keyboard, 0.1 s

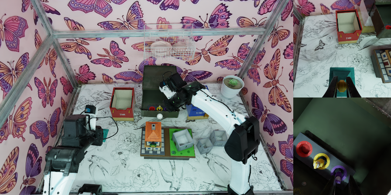R 107 714 529, -23 90 37, 83 -1 55, 23. L -214 632 354, 9 66 74, 99 1 -12, 13. Camera 906, -1 77 64, 100 1 0

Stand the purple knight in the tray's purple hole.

R> r2 s1 x1 L> x6
